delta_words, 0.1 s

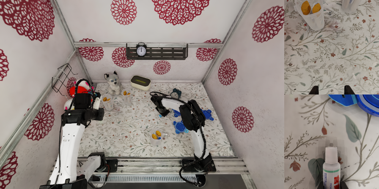R 184 862 514, 27 94 21, 60 0 -80, 15. L -250 617 371, 7 82 57, 99 0 -13, 30. Camera 879, 0 77 64, 100 0 0

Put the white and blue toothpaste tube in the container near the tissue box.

R right 1 up 4 tipaway 0 close 4 L right 2 up 4 away 7 tipaway 3 ccw 2 tipright 2 open 16
